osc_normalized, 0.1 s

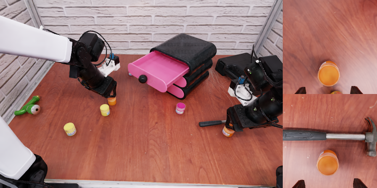R 202 -258 73, 33 6 -94, 19 -98 0, 56. L 345 177 72, 37 -22 -90, -53 -85 -1, 52. Camera -128 33 502, 73 2 -68, 2 -100 -1

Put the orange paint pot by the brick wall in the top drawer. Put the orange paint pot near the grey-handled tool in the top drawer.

[0.008, 0.005, -0.022, 0.001, -0.004, 0.000, -0.26, 0.007, -0.002, -0.021, 0.000, 0.000, 0.000, -0.15]
